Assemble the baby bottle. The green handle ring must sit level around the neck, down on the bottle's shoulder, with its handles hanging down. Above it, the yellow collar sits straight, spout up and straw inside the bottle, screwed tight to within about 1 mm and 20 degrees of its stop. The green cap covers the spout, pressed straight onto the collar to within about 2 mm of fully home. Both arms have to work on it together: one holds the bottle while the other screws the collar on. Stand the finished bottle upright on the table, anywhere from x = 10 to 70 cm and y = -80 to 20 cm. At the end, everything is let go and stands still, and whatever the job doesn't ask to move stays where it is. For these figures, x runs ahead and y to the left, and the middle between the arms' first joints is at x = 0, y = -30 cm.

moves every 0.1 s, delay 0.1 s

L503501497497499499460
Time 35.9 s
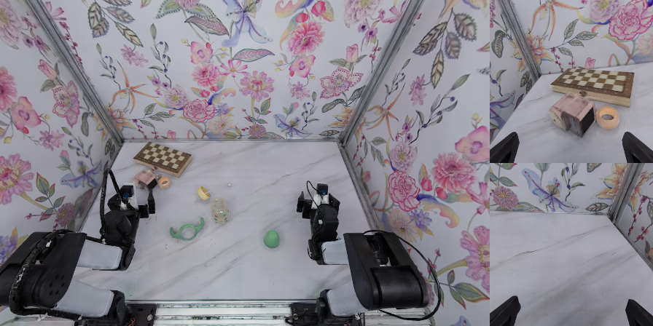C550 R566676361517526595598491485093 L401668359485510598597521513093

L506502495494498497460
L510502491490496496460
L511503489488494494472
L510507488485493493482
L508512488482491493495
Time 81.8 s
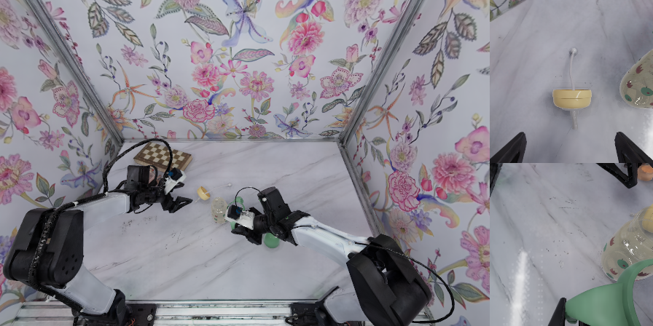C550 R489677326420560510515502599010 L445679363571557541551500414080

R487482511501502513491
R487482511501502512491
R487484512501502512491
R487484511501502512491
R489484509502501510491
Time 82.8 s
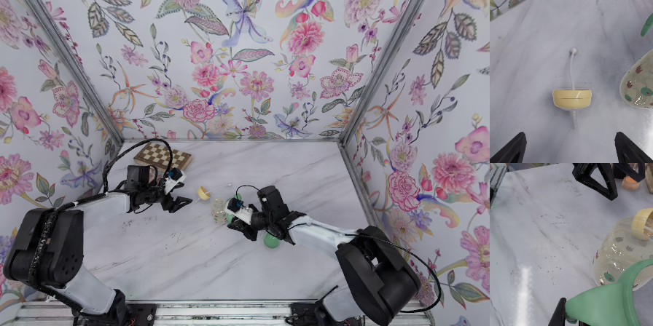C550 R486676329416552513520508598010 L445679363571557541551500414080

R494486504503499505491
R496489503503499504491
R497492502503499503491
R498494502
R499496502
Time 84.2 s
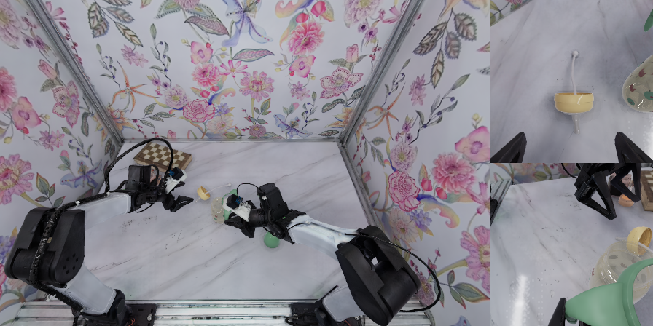C550 R481671331412546514518505598010 L448680365571556542550501413080

R473506507502502499491 L525530516
R477506508502502499491 L522525518
R484508507502503499491 L520520517
R489509507 L518519514
R493512504 L515518511
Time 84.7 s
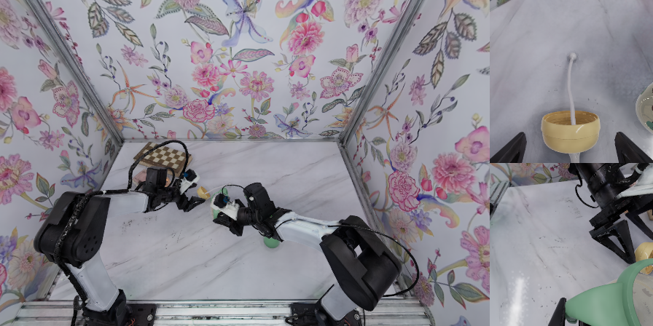C550 R473672333412546514518504598010 L456688370572556541550500413080

R495514503 L512518508
R497517502 L508515506
R498520500 L506512503
R499523498 L505511502
R500525497 L504511501
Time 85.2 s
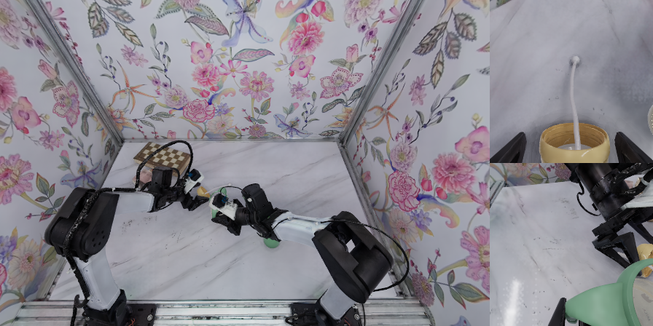C550 R472675334412545516519502598010 L458690372572555543551501414080

R500523497 L504511500
R500521497 L504512500
R500520497 L504510499
R501520496 L502506499
R501520496498501498491
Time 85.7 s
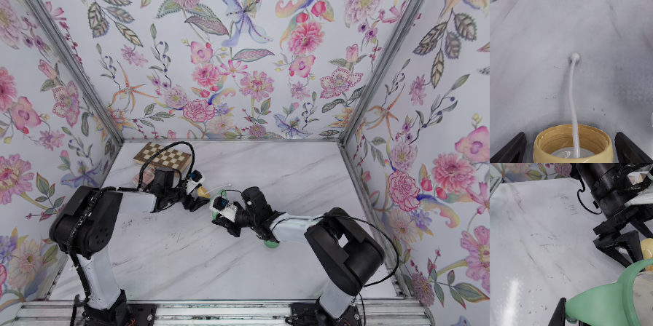C550 R472679334412544516519502598010 L459693371572556542551499414080

R501520495498501497491
R501518496498501497491
R501516495498501497491
R502515495498501498491
R502515495498501497491
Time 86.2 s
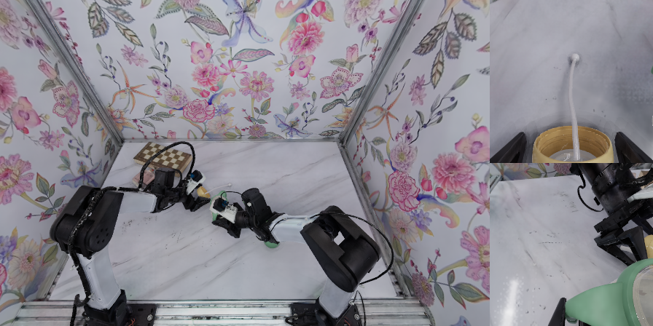C550 R472680335412544516519502598010 L459693372572556542551500414080

R502515495498500497491
R501514495498500497491
R501513495498500497491
R501508497
R500503499
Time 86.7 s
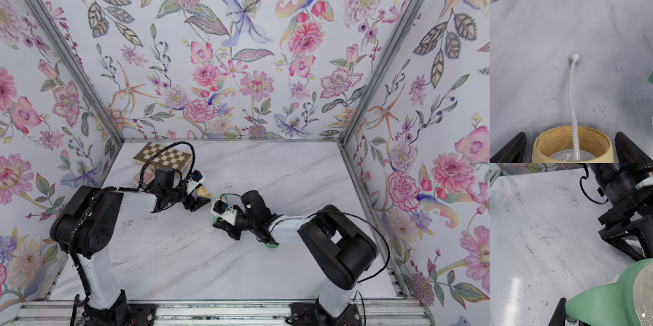C550 R472684333413547515519504598010 L459693372572556542551500414080

R501501501
hold
R500500500500500500514 L500501499500500500471
R500500500500500500514 L500501500500500500471
R500500500500500500512 L500501499500500500485
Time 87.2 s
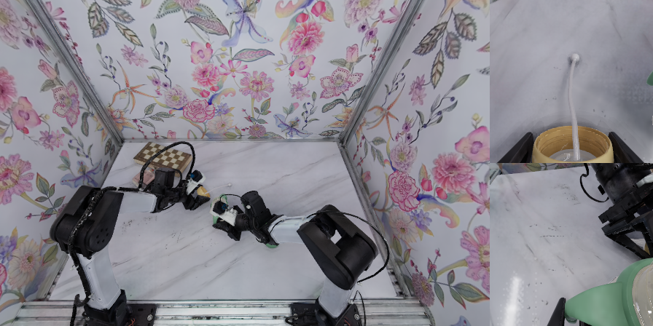C550 R472684333413547515519503598022 L459693372572556542551500414060

L500501500500500500492
L500501499500500500492
L500501499500500500492
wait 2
R512493498
R523486496
R531479493501503501500 L500488499499499500490
R532471494503506502500 L500474498497499500490
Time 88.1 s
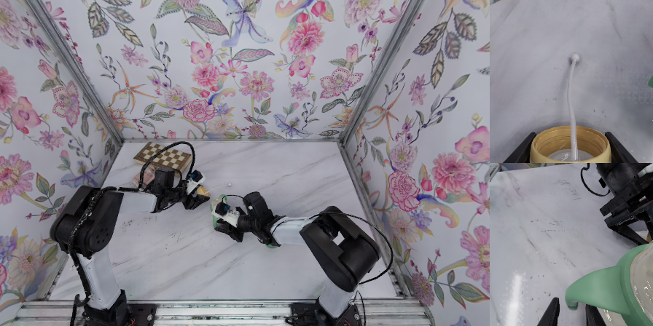C550 R477683332414548517521504598023 L459693372572555542551500414060

R518477494504511503500 L502462497492495499490
R507488496504517503500 L504449496487492498490
R501496500504524503500 L506444496483489496490
R496494502505527505500 L506448493479487496490
R496485508508530507500 L504458489475486496490
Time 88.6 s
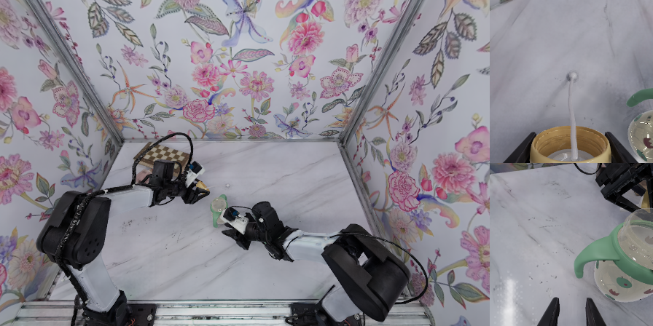C550 R481683326419549532537501593023 L461679372570559541558487419060

R496479513511533509500 L503465485473485497490
R498478512511534509500 L502467484472485497490
R500480511511535510500 L503466483473485497490
R502484511509536509500 L503465484474485497490
R505489509508536508500 L503465483474485496490
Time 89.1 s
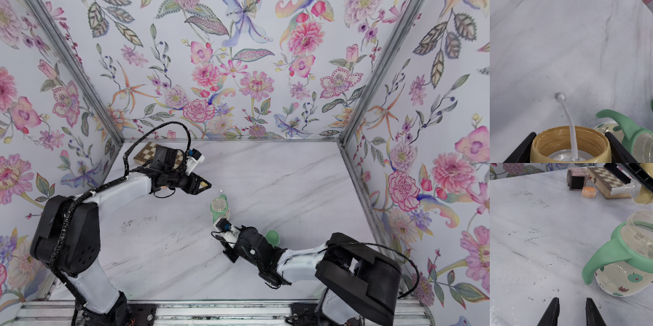C550 R476681324431541560563493577023 L463670369566568532569462439060

R506489509508536509500 L503466482474485496490
R505486509509537510500 L502467482474485496490
R503482511510537511500 L503470482473485497490
R503481510510536511500 L504473481473485497490
R505483512509536510500 L504478481472486497490
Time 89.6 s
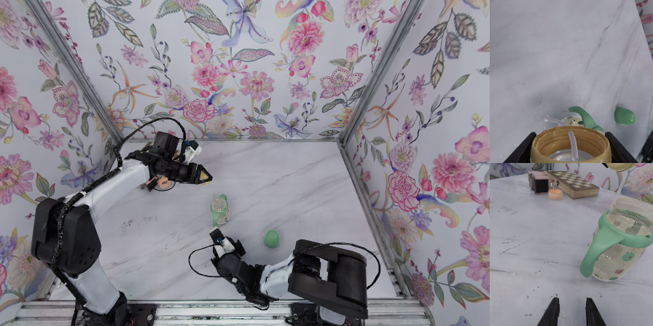C550 R474682322455532584586490550023 L465658366565572525575445464060

R507488512508536509500 L504485480470486497490
R509492515508535507500 L504488480469486496490
R510495516508535505500 L505486479469486496490
R511497518507533503500 L507482478469486495490
R510497519507531502500 L508480478470487495490
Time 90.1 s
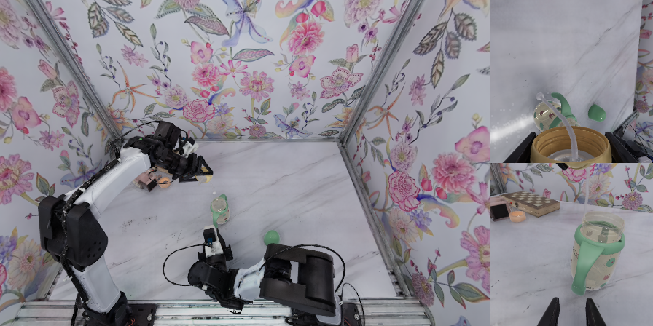C550 R472680328487521597599497514023 L466653364563576515577436497060

R511498518506527501500 L508480477470487495490
R513499516506523499500 L507482476469487495490
R516500513505518498540 L507482476469486495490
R517499511505515497540 L507481476468486495490
R515497507504511497540 L507481477468486495490
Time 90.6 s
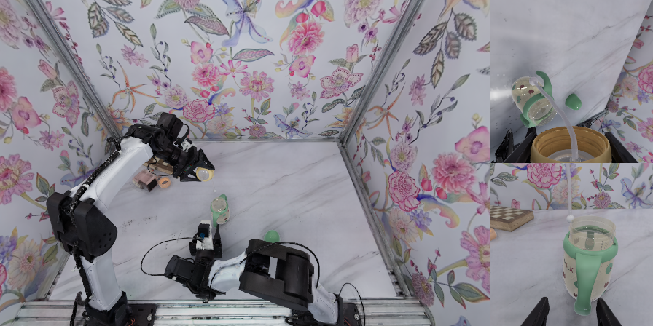C550 R471681332509518598600501491062 L468646360566575504571436529060

R512495505504508497528 L507480477469486494490
R510494503503505497519 L507481476468486494490
R509494503503504497505 L506481476468486495490
R507494504503504497500 L507481477468486495490
R507494504503504497500 L506482477468486495490
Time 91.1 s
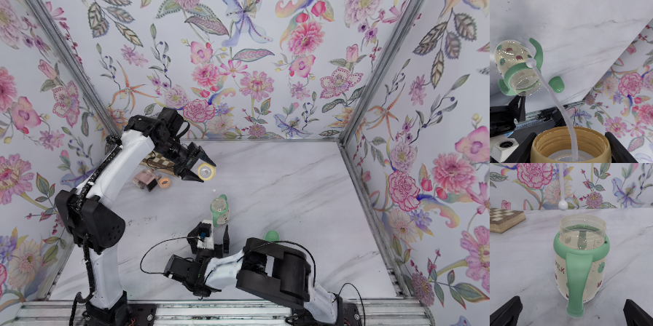C550 R472681333513517598599500487089 L471640357570571494560445558060

R505494503503503498500 L506483477468486494490
R503495502502502498500 L506483478468486494490
R501498501 L507485479468486494490
L508485480468486494490
L508488481468486494490
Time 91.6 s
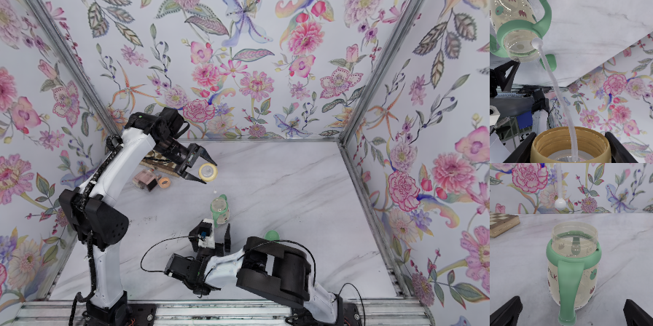C550 R474680334516514598599498484089 L474636353576564486546463581060

L507490481468486494490
L506493481469486495490
L506491482472487495490
L506486484478489494490
L503483484482490495490
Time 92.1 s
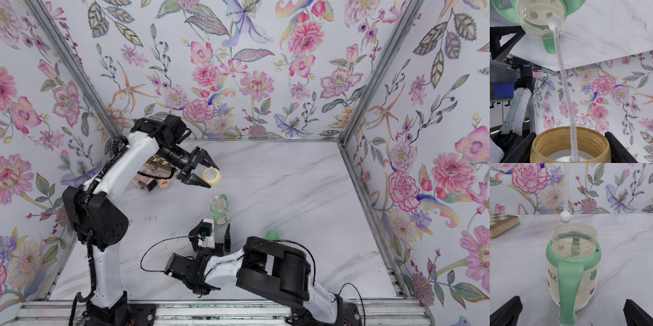C550 R474680334516514598599498484089 L476639351581555480530491595060

L502482486488493496490
L501480487492496496490
L501478488496498496490
L500478487496499496490
L500479486497499496490
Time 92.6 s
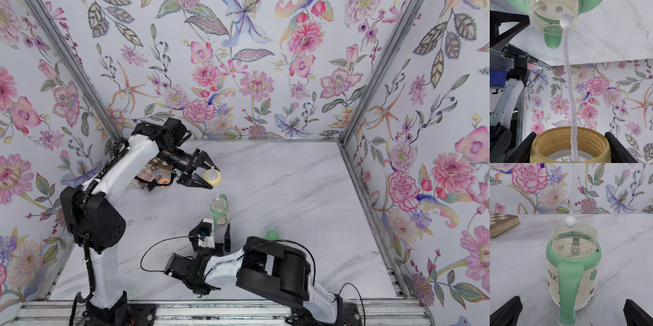C550 R474680334516514598599498484089 L477640351582554480525498597060

L500479486497500496490
L499481487497500497490
L499488491498500498490
L500495495
L500499498
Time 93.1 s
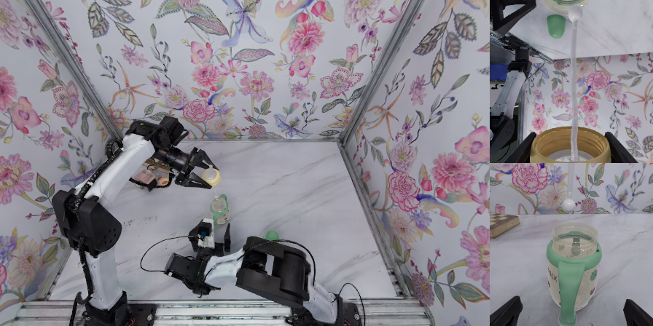C550 R474680334516514598599498484089 L476635347584550480524499597060

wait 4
L500501500
L501501500
L501503500
L501504500
L501507501
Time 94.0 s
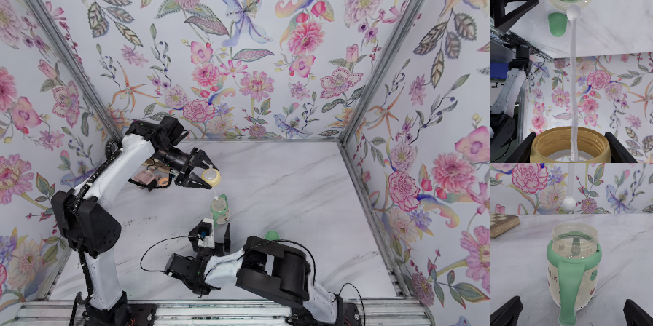C550 R474680334516514598599498484089 L477635347584550479524500597060

L501508502
L501514503
L501518503
L503525504
L505529504503500500490
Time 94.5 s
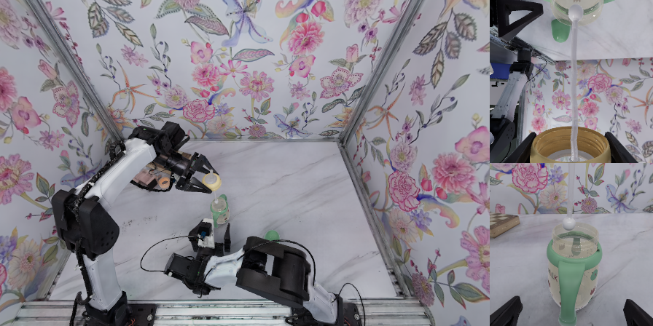C550 R474680334516514598599498484089 L476641346584550478524503597060

L506532505504500500490
L506530506504500499490
L505522508505500499490
L503518509506500499490
L502516508505500499490
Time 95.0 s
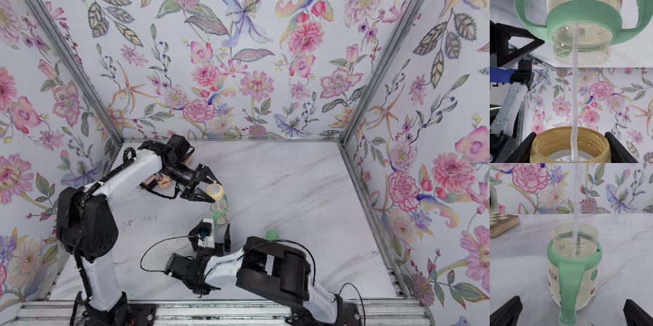C550 R474680334516514598599498484089 L478652345584550477525503597060

L502517506504500500490
L502514506503500500490
L501512506503499500490
L501512505
L500513505
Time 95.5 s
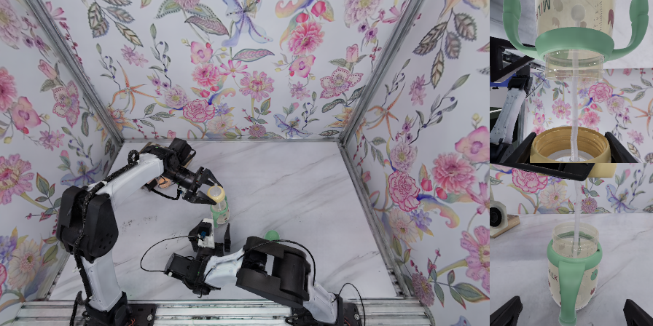C550 R474680334516514598599498484089 L478657345584550478524501597060

L501510505
L501508505
L500508505
L500506504
L500505504
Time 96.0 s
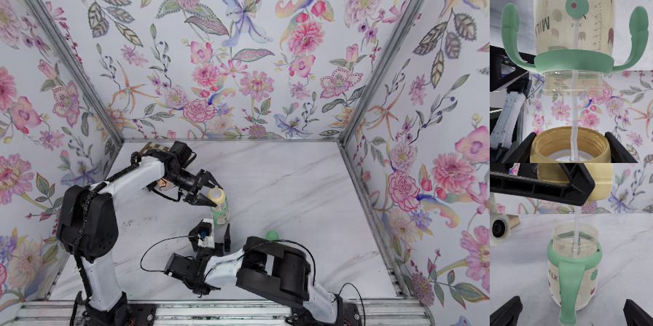C550 R474680334516514598599498484089 L478659346584550479524501597060

L500505504
L500505504
L500504503
L500504503
L500504502
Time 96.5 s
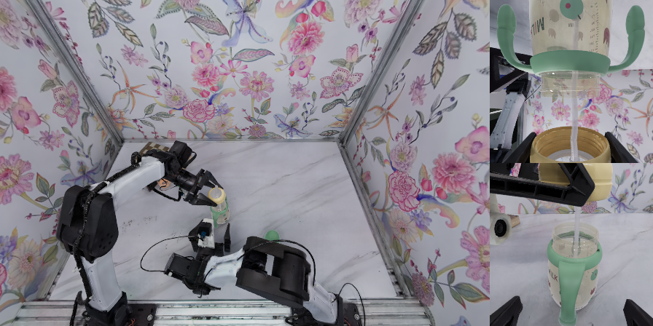C550 R474680334516514598599498484089 L478659346584550479524499597060

L500504502
L499504501
L499504501
L500504501
L500503500
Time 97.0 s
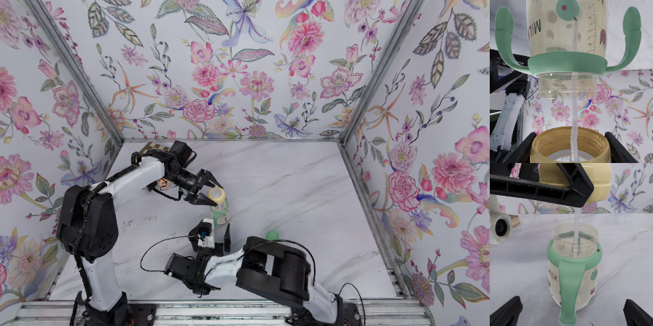C550 R474680334516514598599498484089 L478660347584550480524499597060

L500503500
L500503500
L500503500
L500502500
L500502500
L500502500
L500502500
L500502500
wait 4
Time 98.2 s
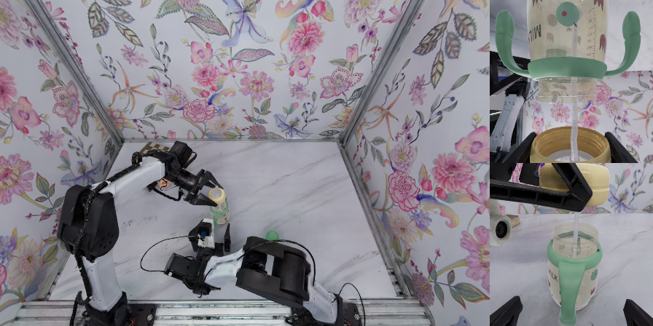C550 R474680334516514598599498484089 L478660347584551480524499597060

hold
L500501499
L501502498
L501504498
L502505498
L502506499
L502507499
L502507501
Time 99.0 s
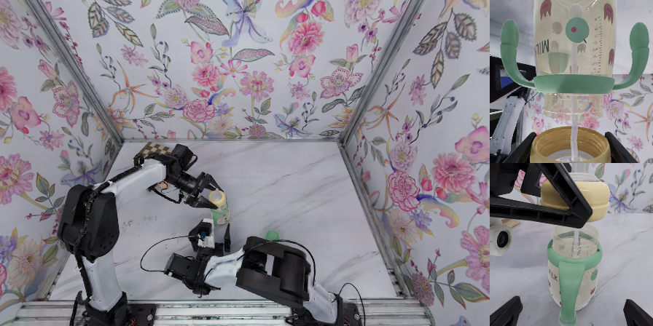C550 R474680334516514598599498484089 L478664345584551479524501597060

L502508502
L502509502
L501510502
L501508502
L501507502
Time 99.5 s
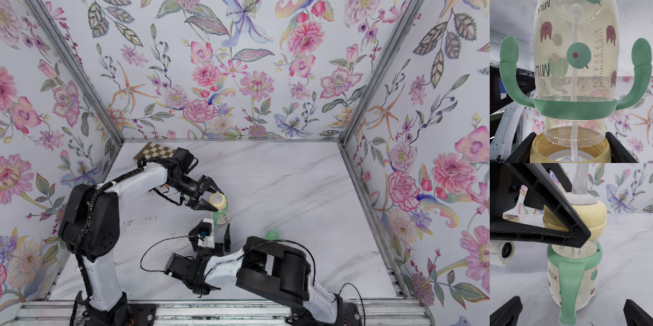C550 R474680334516514598599498484089 L479667345584550479524500597060

L501509501
L500510500
L500509500
L501507501
L501504501
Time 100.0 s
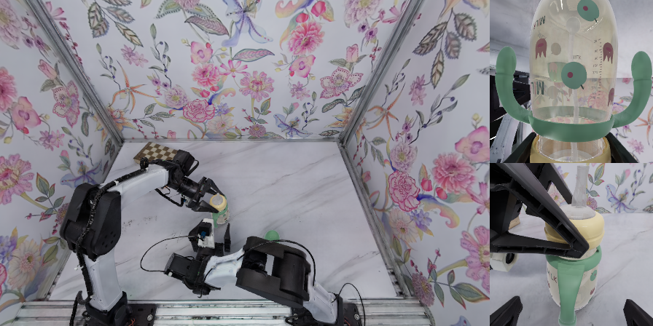C550 R474680334516514598599498484089 L479670345584550479524500597060

L501503501
hold
hold
hold
hold
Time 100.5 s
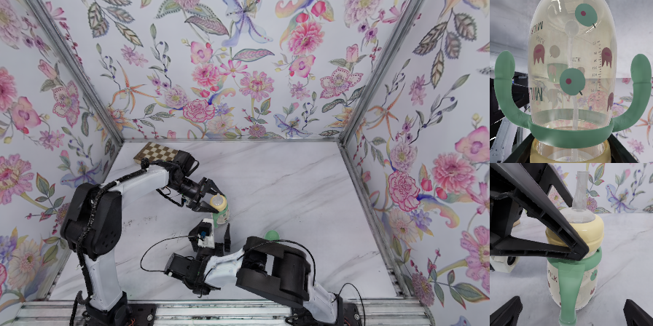C550 R474680334516514598599498484089 L479670345584550480524499597060

R501502502 L500500500500500500523
R501504505 L499499499500500500523
R502506507501500500500 L499499499500500500516
R503509507
R504511507 L489494503
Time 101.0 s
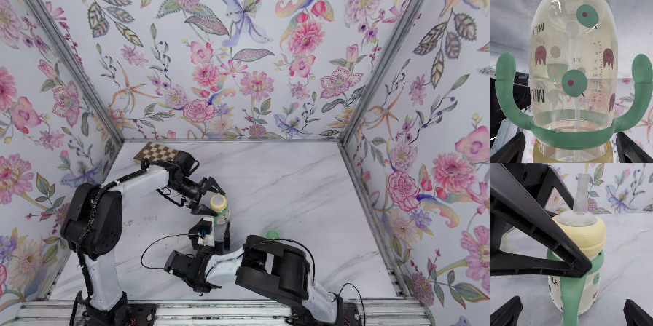C550 R474681336516514598599500483089 L479671345584550480524499597082

R502510507501499499500 L478489505
R502508508 L470484507
R502508509 L464480511
R501507509501499500500 L466480509503503501500
R501506509 L470482504504505503500
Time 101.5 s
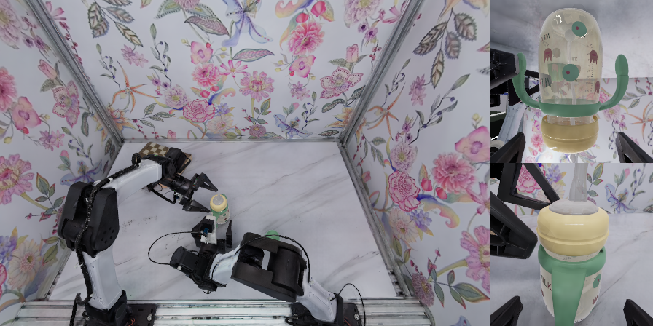C550 R475683339517512598599499483089 L469667349584551481523499597082

R501507509501499499500 L482486498507510508500
R501506508 L490491495510512512500
R501506508501498499500 L496494495513514515500
R501505508 L499496495514515517500
R502505509501498500500 L501497496515516518500
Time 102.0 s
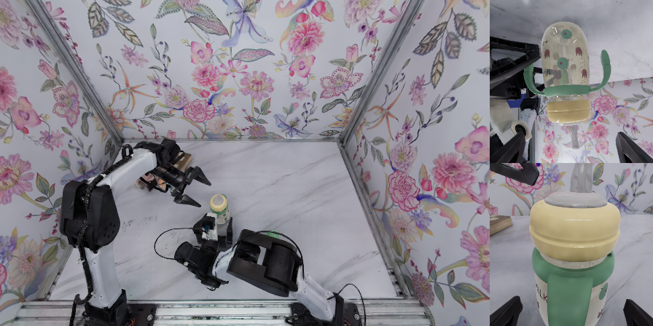C550 R476686343517510598598498483089 L466663350574564479536489593082

R501504510 L501497499515515519500
R501504510502498500500 L499498501516515519500
R501504510 L499499503516514519500
R501504508 L499498504516515519500
R501502507 L500498505516515519500
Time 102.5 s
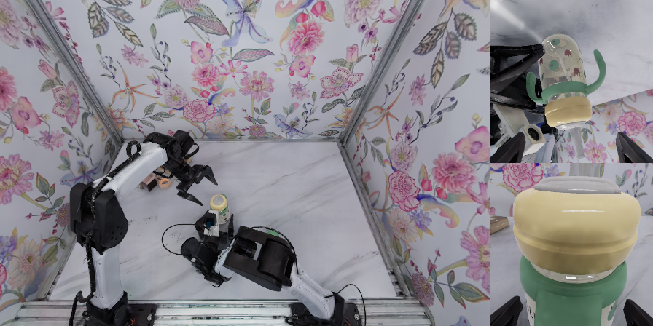C550 R476687347518509598598498482089 L470662350555581482555481581082

R500501504 L500497507516515519500
L499497507516514519500
R500502499 L499495508517514520500
R500502499 L500495508517514520500
R500502499 L500493507517515520500
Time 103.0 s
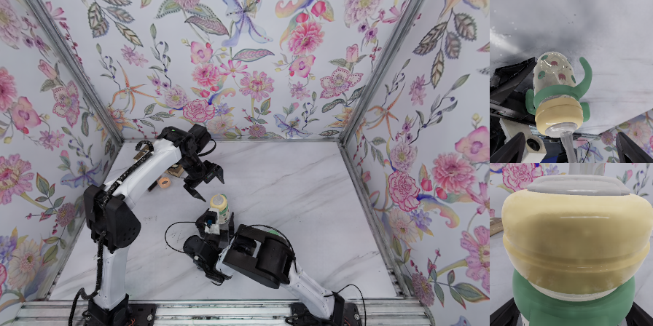C550 R477687348517508598599498483089 L474660353535593492573479565082

R500502499 L499493505517515520500
L495492496516513519500
L492492491514511517500
L491490489512509513500
L490483491511506508500
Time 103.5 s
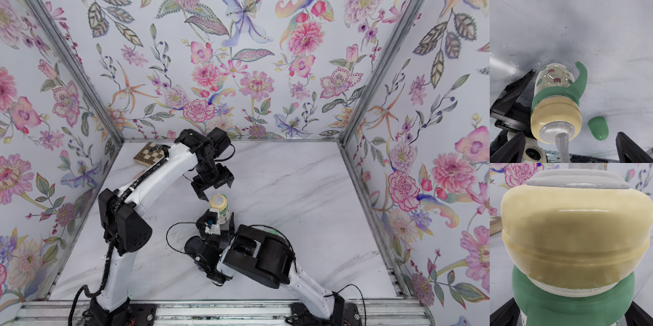C550 R477687348516509598599498484089 L477663349514599499586488550082

L490476494511504504500
L491474496511503502500
L493477496510503501500
L494480496509503501500
L496481495508503500500
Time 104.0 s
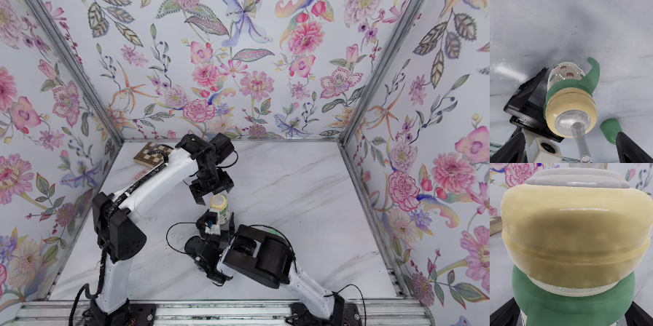C550 R477687348516509598599498484089 L475661346509600504588490546082

L496481497508502500500
L495481499507501499500
L495481502507501499500
L495482503507501499500
L495482503506501499500
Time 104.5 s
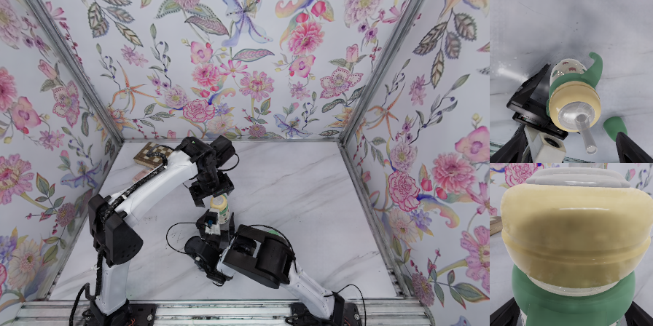C550 R477687348516509598599498484089 L475661344508600505589490545082

L495483502506501499500
L496484502505501499500
L497489501504501499500
L499496502
hold
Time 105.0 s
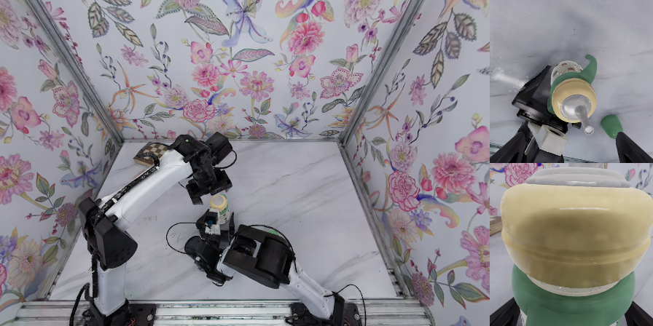C550 R477687348516509598599498484089 L474655344510599511589487543082

L500503500
L500503500
L500503500
L500503500
L501503500
L501503500
L501503500
L500503500
L500503500
L500503500
L501503500
L501503500
L501502500
L500502500
L500502500
L501502500
R500500500500500500469 L503510502497500503492
R500500500500500500469 L506518504494500505492
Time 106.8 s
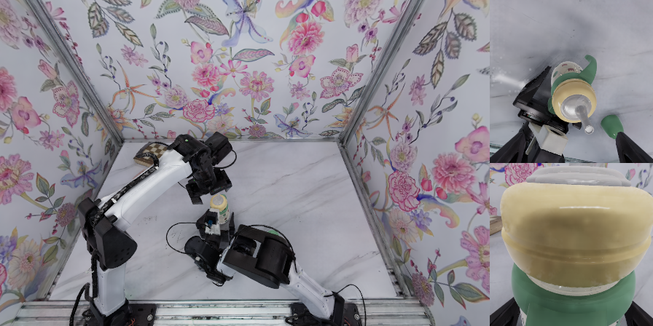C550 R477688348516509598599498484076 L474656345509599510589488543078

R500500500500500500484 L507522506493499506500
R500500500500500500490 L504519503494499505500
R500500500500500500490 L501510499496500504500
R500500500500500500490 L500503498498500502500
L501501499
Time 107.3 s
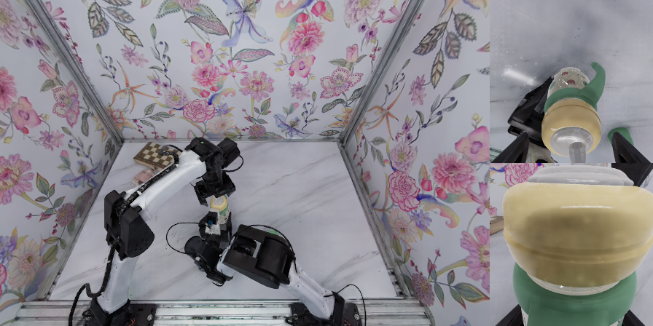C550 R477688348516509598599498484070 L476666347502600502590497544074

L501503499499500501500
L501505499
L501508499498500502500
L501508499
L501508499
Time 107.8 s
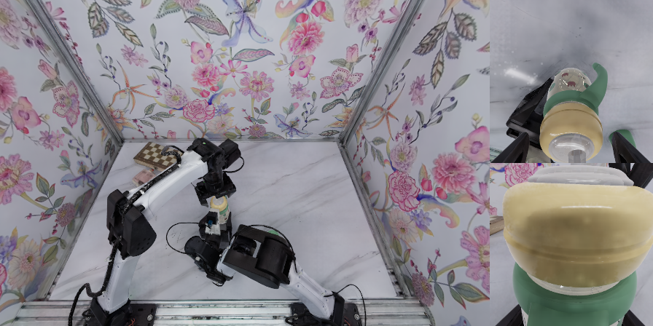C550 R477688348516509598599498484070 L476668347501600500590499544074

L501504499
L501502499
hold
hold
hold
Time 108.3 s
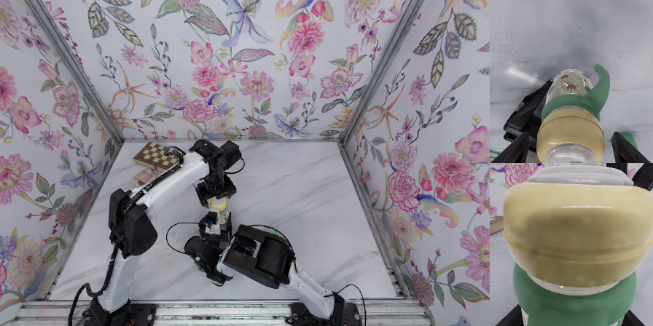C550 R477688348516509598599498484070 L476669347501600500590499543074

hold
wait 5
L499500499500503500500
L500501497500507500500
L500500498500507500476
L501497499501505499476
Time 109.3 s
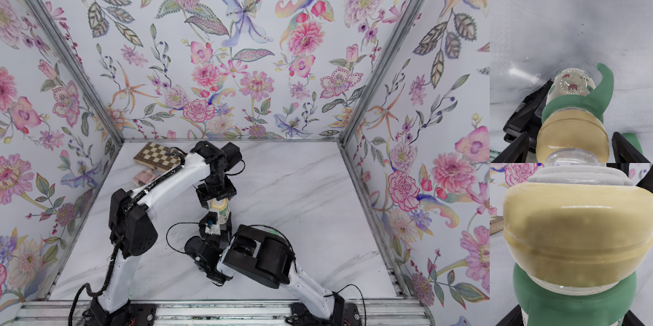C550 R477688348516509598599498485069 L476671346500600498591501541063

L501495500501504499487
L500495500501503499491
L500495500501502499491
L500495500501502499491
L500497500
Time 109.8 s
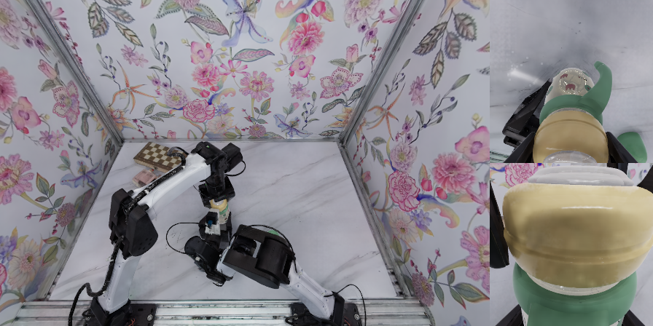C550 R476688348516509598599498485069 L477671346500600499592500539060

L500500500
L500500500501513499490
L500500500501526499490
L500500500500536500490
L500500500500542500490
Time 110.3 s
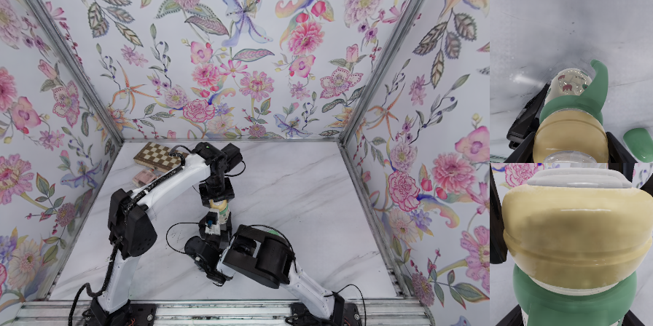C550 R477688348516509598599498485069 L476671346500600499598500521059

L500498500500544500490
L500498500500546500490
L500498500500546500490
L500498500500547500490
L500498500500547500490
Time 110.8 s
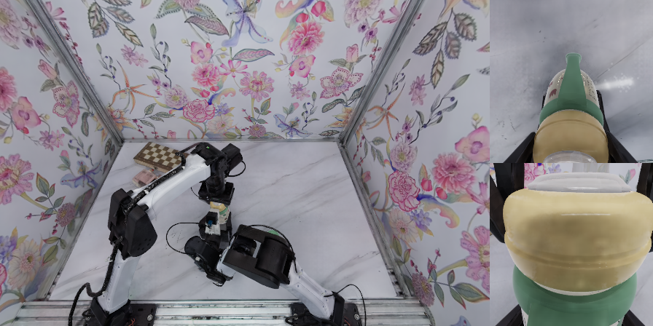C550 R477687348516508598599498484069 L476671346500600499595500468059

L499498500500547500490
L498497500500534500490
R499502500 L498497499500522499490
L499496499500511499490
L499496499500505499490
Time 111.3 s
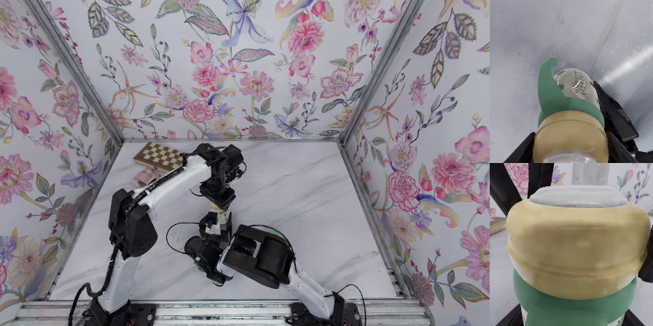C550 R477688348516508598599497484069 L477672347500600499575500434059

L499495499500502499515
L499495499500501499515
L499495499500500499511
L500495499
L500495500
